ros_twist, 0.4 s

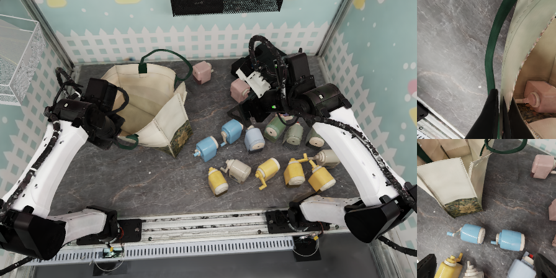R 273 -121 292, 45 60 -66, 71 -69 -13, 94. L 255 271 191, 36 13 -92, 81 -54 24, 3. Camera -158 1 873, 49 -3 -87, -6 -100 0

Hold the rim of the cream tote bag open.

right_twist: {linear: {x: 0.000, y: 0.000, z: 0.000}, angular: {x: 0.00, y: 0.00, z: 0.00}}
right_gripper: {position: 0.095}
left_twist: {linear: {x: 0.000, y: -0.002, z: 0.001}, angular: {x: 0.01, y: 0.00, z: -0.02}}
left_gripper: {position: 0.000}
